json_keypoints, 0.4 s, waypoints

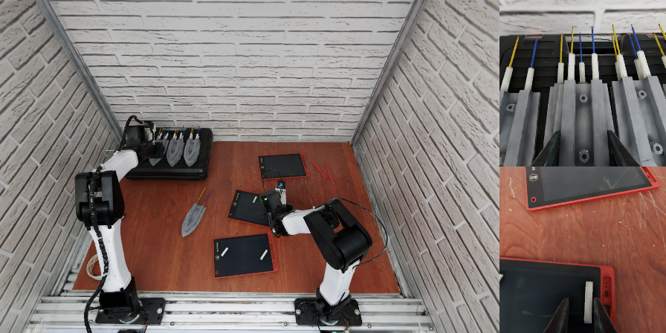R 376 -176 28, 72 -10 -68, -14 -99 0, 22. L 605 342 114, 74 -4 -67, -3 -100 3, 42. Camera -134 -58 910, 63 0 -78, 0 -100 1
{"right": {"points": [289.6, -163.0, 110.2, 379.1, -155.0, 28.0, 373.2, -196.2, 28.0]}, "left": {"points": [516.0, 347.0, 193.7, 604.1, 311.0, 114.4, 606.3, 372.8, 112.8]}}

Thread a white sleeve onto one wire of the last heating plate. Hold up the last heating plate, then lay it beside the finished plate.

{"right": {"points": [290.5, -165.6, 110.7, 383.5, -164.0, 32.0, 375.1, -205.2, 32.6]}, "left": {"points": [516.6, 349.5, 191.8, 606.2, 338.7, 112.0, 606.3, 358.7, 111.9]}}
